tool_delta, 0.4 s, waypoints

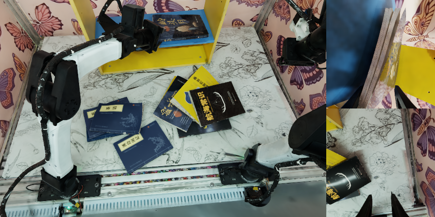R 382 464 423, 3 93 36, 100 0 -8, 27. L -7 531 624, 57 47 67, 30 -88 37, 46. Camera 710, 0 87 49, 100 0 0

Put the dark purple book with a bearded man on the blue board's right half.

R501500499499500500501 L500489500505500499501
